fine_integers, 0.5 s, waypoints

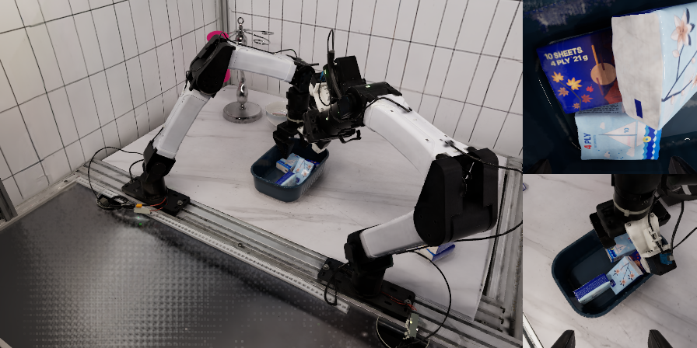R 181 -83 240, 47 57 -68, 76 -65 -2, 48. L 327 39 68, 0 1 -100, -96 27 0, 82. Camera -589 -391 718, 69 41 -59, 52 -86 1
18138,-8319,23958,-23623,-10658,-10260,4845,32680,3856,6831,-18923,24986,67,8175

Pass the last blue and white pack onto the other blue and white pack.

19016,-6580,20788,-26397,-7967,-8266,4774,30576,6607,14486,-20613,25064,-1950,8282
